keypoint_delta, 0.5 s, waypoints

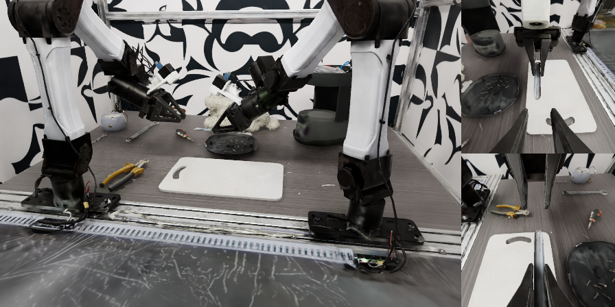R -33 276 823, -81 56 17, 21 0 98, 14. L -140 250 842, 88 43 -18, -21 1 -98, 30. Camera 393, 0 39 92, 100 0 0

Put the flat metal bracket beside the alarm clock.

R499499501503499514498499487 L539514496499502496501501504
